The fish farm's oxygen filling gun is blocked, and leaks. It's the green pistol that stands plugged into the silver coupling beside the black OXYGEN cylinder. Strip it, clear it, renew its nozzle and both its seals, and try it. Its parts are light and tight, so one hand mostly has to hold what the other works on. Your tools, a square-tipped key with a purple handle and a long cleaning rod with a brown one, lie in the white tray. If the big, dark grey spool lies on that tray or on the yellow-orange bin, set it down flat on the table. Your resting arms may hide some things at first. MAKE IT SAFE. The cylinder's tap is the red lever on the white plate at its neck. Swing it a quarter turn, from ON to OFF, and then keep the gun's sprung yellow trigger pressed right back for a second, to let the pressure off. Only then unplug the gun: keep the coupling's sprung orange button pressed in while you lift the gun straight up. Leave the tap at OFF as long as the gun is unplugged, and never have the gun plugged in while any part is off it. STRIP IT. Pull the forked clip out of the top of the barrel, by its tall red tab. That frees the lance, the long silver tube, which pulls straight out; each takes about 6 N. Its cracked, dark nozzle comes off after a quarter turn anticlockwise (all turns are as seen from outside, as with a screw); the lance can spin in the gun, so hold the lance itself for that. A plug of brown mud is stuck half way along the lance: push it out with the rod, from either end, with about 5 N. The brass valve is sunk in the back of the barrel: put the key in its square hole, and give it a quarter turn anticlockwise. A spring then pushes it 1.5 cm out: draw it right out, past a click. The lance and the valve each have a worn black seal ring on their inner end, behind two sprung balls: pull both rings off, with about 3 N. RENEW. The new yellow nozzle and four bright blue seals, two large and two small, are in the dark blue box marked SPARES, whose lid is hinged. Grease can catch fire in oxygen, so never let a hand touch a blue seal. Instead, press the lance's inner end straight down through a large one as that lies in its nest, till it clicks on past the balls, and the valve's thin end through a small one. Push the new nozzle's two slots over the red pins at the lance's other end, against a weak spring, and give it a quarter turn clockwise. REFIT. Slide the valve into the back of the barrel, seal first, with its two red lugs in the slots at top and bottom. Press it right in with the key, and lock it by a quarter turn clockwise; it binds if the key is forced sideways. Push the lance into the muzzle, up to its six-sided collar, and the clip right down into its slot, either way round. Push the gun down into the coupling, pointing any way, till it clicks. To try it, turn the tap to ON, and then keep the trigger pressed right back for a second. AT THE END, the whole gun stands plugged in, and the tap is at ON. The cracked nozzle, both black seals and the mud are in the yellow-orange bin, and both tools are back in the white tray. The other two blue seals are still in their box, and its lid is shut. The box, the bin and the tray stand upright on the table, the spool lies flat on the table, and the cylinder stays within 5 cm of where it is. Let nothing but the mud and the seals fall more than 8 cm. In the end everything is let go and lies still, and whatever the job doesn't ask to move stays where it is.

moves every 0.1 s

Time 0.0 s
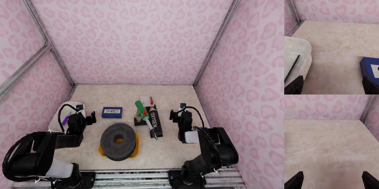C549 R570686377511535593599492491094 L407687370489538592599498512093

R489505499493492500500 L506507492493503501500
R477509499487484499500 L512514485486506501500
R458494507484471500460 L520506474481510503500
R443474517485461501460 L527495467479514504500
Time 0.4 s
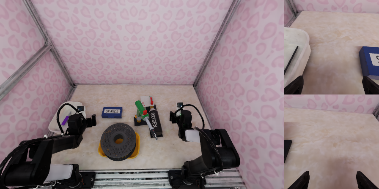C549 R564687378498546589599492507065 L410689364492549587600500509093

R432460526487453502460 L533480463479517505500
R425461526487447502460 L534474460478518506500
R421481525485445501461 L538476452474520507500
R420501524483443500480 L541479445471521508500
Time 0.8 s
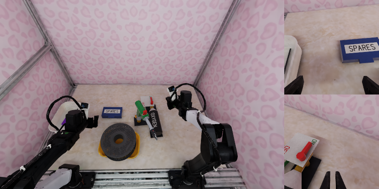C549 R545670394459550576585492551006 L422675356505559580599505490093

R427521523483449500500 L547482439469523508500
R436525522486455501500 L550484436468525509500
R457519514491469501500 L555490435469527509500
R473511508495481501500 L558495436470528508500
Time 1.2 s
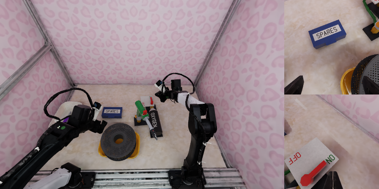C549 R528677406436558549560498580002 L442666341522577559591505459093

R486501499498491501500 L551505445474525508500
R492494500500495502500 L544509454479520506500
R493494499500497502500 L526507472488512504500
R493495499500497502500 L514500487495506501500
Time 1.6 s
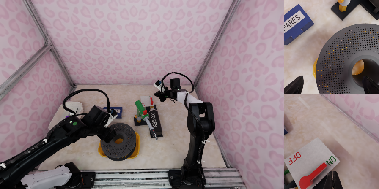C549 R528678407435559548558498582002 L457669328528588538579501438093

R493496498499497502500 L504495497
R493495498499497502500 L502493500
R493495498499497502500 L502493500
R493496498499497502500 L502493500
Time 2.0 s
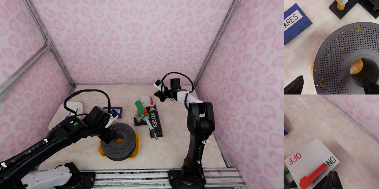C549 R527677407434558547557498582002 L457669328528588537578501438093

R493497498499497502500 L502493500
R494500497499498502500 L502493500
R497502498 L501495499
R499503499 L500498498
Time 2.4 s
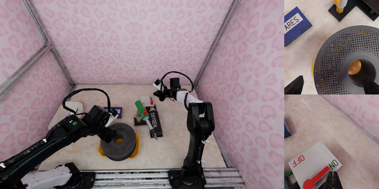C549 R526676407432557546555499583002 L458667328529588538578501438093

R500503499 L499500498
R501503500
hold
hold
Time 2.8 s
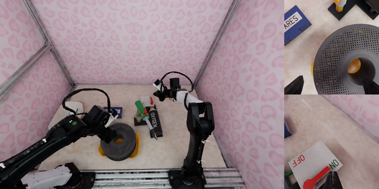C549 R525676407432557546555499583002 L458667328529588537578500437093

hold
R501505502501500500500 L503503505502500499500
R501509504503500500500 L507506510503500498500
R501521504 L508517512504500498500
R502532503 L508527513503500499500
R501535501500500500500 L505533509
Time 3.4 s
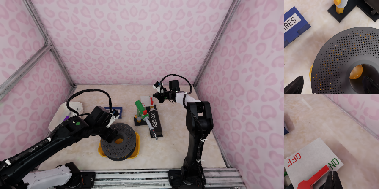C549 R525683407432557545555499583002 L459672330530588538578500437093

R500530500499499500500 L503530508501500501500
R493518495498496500500 L502521507
R486509489498492500500 L501515505502499500500
R478504487498486500500 L499511502501500501500
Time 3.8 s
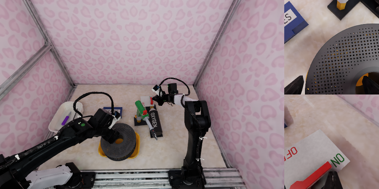C549 R524689406431559542552501585002 L460677331530588537578500438093

R472503485498480501500 L496510499500500502500
R471504481497476501500 L496510499
R470504474496474501500 L496509499
R473503470495472501500 L496509499
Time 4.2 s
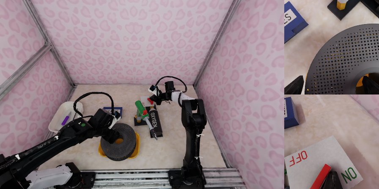C549 R517689404424559528535500594002 L460677331530588537578500438093

R475502469495470502500 L496509499
R480501474496474502500 L496509499
R485501477496479502500 L496509499
R488500478496485501500 L497507500
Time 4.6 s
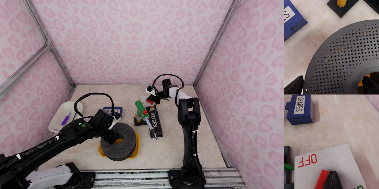C549 R513689403420559512514498599002 L459679330529589536578500438093

R489500480496488501500 L499504501
R490499483495492501500 L500501502501500500460
R491498486495495502500 L500500502501500500460
R494498486493497502500 L499500501501500501460
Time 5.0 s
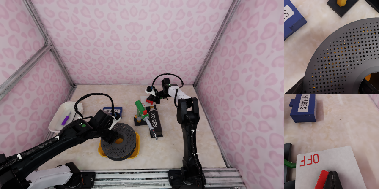C549 R513689402420560509508496600002 L460679330529589536578500438078

R497499485491497502500 L499500501501500501460
R499492494493497502500 L499500501501500501460
R502485503496498503500
R502486502497499503500
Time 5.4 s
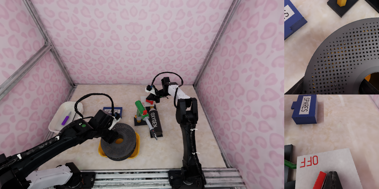C549 R512687404420559507507497600002 L460679330529589536578500438078

R503491498497499502500
R502498493495499501500
R502499494496499501500
R502500495496500501500
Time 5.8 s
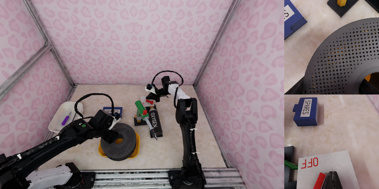C549 R512686403419559506506498600002 L460679330529589536578500438078

R502500496497500501500
R502500497
R502500498
R502500499
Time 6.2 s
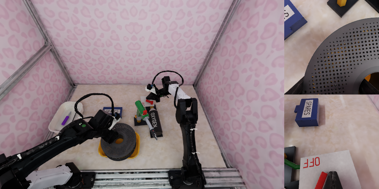C549 R513685403419558505506500600002 L460679330529589536578500438078

hold
hold
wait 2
R504497512503507500500
R509494523506513500500
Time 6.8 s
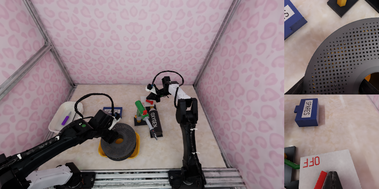C549 R513687403419558506508501600002 L460679330529589536578500438078

R520489527507525500500
R530475529509535500500
R538467525509542498500
R541465525508545499500
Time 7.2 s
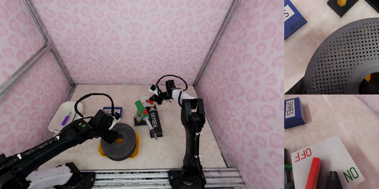C549 R520688404423558526535504594002 L460679330529589536578500438078

R530481520508534499500
R519497515507522499500
R502504507505509499500
R490505496501500499500
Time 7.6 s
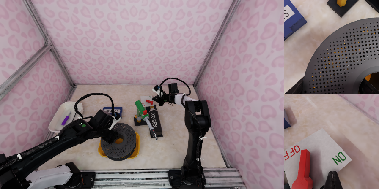C549 R525689405429558540551504586002 L460679330529588536578500438078

R483503493500493498500
R476503489500486498500
R472503486499481498500
R472503483499478499500
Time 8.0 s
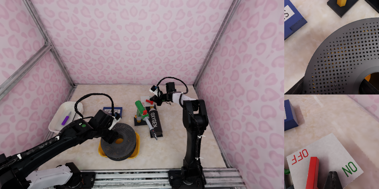C549 R519689403425558531540504591002 L460679330529588536578500438078

R476503480499476499500
R479502478499475500500
R480501479499476501500
R480500480498478501500
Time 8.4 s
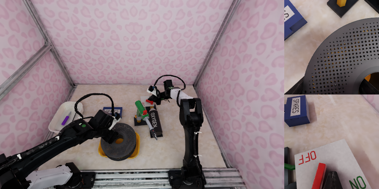C549 R515689402421559516521502598002 L460679330529588537578500437078

R481500480498482501500
R482501480498486500500
R486500481498490500500
R486499482497492500500
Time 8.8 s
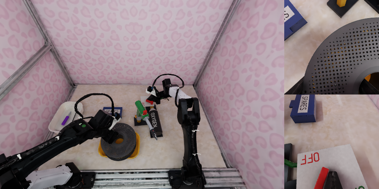C549 R514689402420559510510497599002 L460679330529588537578500437078

R487499483495494501500
R487499484494496501500
R490498485492497501500
R494497486491497501500
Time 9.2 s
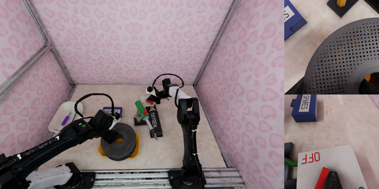C549 R514689402420559508508497600002 L460679330529588537578500437078

R496491494494498501500
R497485501497498502500
R497486501
R498491500
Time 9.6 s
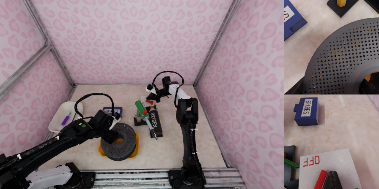C549 R513685403419558506507499600002 L460679330529588537578500437078

R499498497
R499501497
R499500499
R499499499
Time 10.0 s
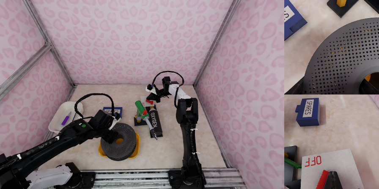C549 R513686402419558505506501600002 L460679330529588537578500437078

hold
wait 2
R504496512503507500500
R509493524506514499500
R520488528507526500500
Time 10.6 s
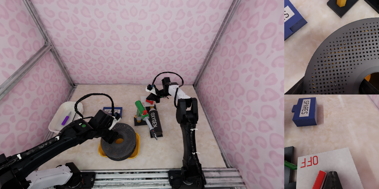C549 R513688403418557508511502599002 L460679330529588537578500437078

R531476530509536500500
R540467527509543499500
R542466527509545500500
R530483521508533499500
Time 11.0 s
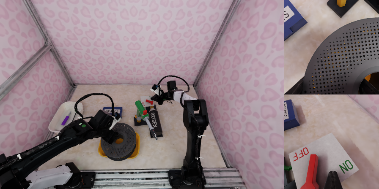C549 R523687404426559533544504590002 L460679330529588537578500437078

R519501515506521499500
R503507506504509498500
R491509495500500499500
R482503493501492499500
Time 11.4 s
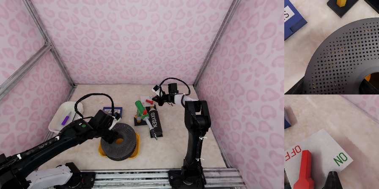C549 R524689404429558539551504586002 L460679330529588537578500437078

R476503490500486499500
R474503487500481499500
R474503484500478499500
R478503481499476500500
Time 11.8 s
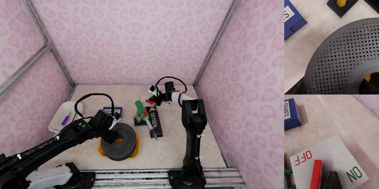C549 R518689403424559527535503593002 L460679330529588537578500437078

R479502478499475500500
R479501480499477501500
R480500481499479501500
R481499481498483501500
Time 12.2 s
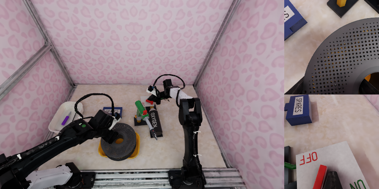C549 R514689402420559514517500599002 L460679330529588537578500437078

R482500480498487501500
R485502479497490501500
R486503479496492501500
R486503481495494501500
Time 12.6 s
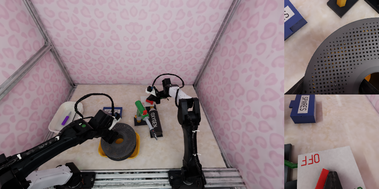C549 R513688402420559511509494599002 L460679330529588537578500437078

R486503483494495501500
R487504481491496501500
R488505478489496501500
R493499485489496501500
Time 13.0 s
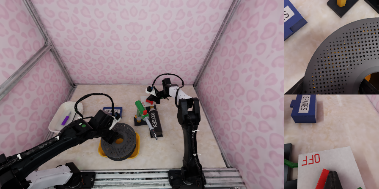C549 R513688402420559510508494599002 L460679330529588537578500437078

R498493491489497501500
R497492494492497502500
R497492498497499502500
R498497498
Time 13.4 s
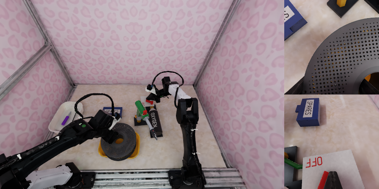C549 R513685402419558505506500600002 L460679330529588537578500437078

hold
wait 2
R498500501499505498500
R498500502498510495500
R500499506493529489500
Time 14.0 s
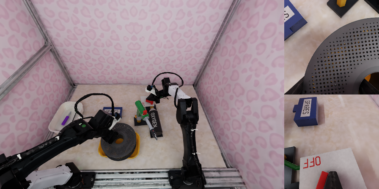C549 R513688402420559508512503599002 L460679330529588537578500437078

R503491510489545483500
R504487511484560478500
R503489510478570476500
R503492509478574477500
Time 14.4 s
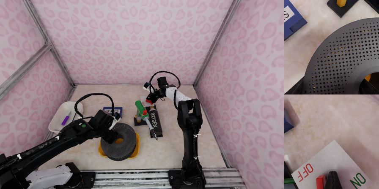C549 R512687404445578531559510580001 L460679330529588537578500437078

R514496512480577474500
R525499513487565478500
R532509513492552481500
R530519502495534487500
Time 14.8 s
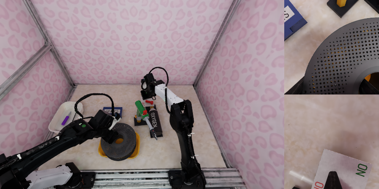C549 R510686406479590538592506538001 L460679330529588537578500437078

R522517499499522491500
R511506498502513494500
R504499497505508496500
R499495492505505496500
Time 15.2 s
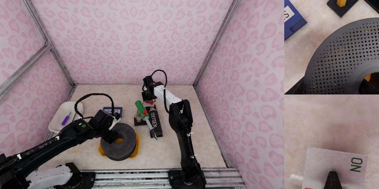C549 R513690405487591538597503526001 L460679330529588537578500437078

R496495488504504497500
R497495485503503497500
R498495484502502497500
R501497484501502496500
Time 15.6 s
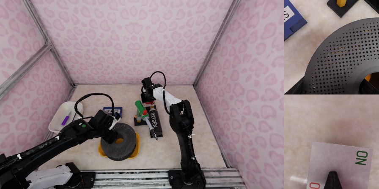C549 R511690402488591540597502524001 L460679330529588537578500437078

R502499484500502496500
R503499485499501496500
R503498486499501496500
R503499486498501495500
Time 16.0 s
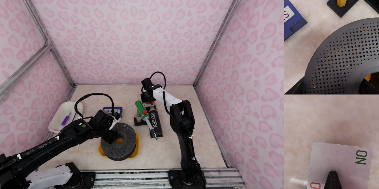C549 R511690402488590542597502523001 L460679330529588537578500437078

R504500484496501495500
R506492488496501495500
R508484494497500495500
R507479498498500496500
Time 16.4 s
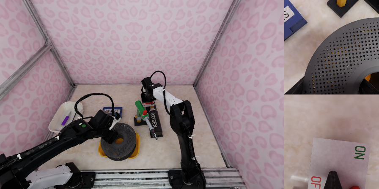C549 R511687400489592539597502524001 L460679330529588537578500437078

R506478505501501497500
R506485507502501497500
R507494506502501496500
R507500505502501496500
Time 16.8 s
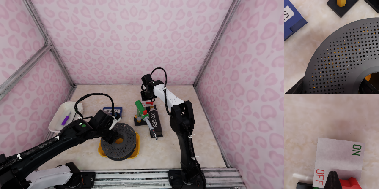C549 R511683400488592538597502524001 L460679330529588537578500437078

R506500506503501496500
R506498508504501497500
R506497508504501497500
R505498507503501497500
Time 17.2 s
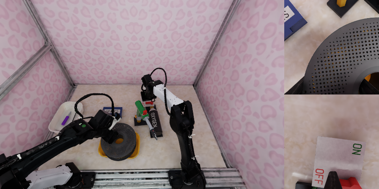C549 R511683400489592537597502525001 L460679330529588537578500437078

R504498507503501498500
R503497506503501498500
R502497505503501499500
R501496504
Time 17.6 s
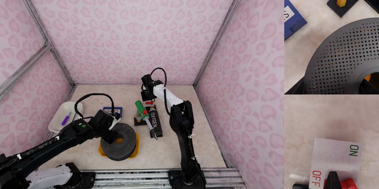C549 R512683401491592539597499524001 L460679330529588537578500437078

R500497503
R499498501
R499498500
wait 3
R502490495499500500500 L496497496498499502490
R505482491498500499500 L493492493495499503490
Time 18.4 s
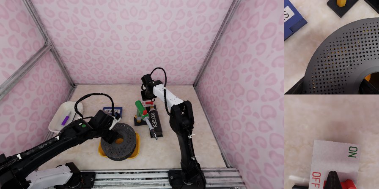C549 R512682402491591540597499524001 L460679330529588537578501438078

R512470482501501500500 L490479498495497503490
R518462474504501501500 L488467502495496502490
R529454450503503500500 L485461520495490498490
R535444436504504500500 L489456534495487491490
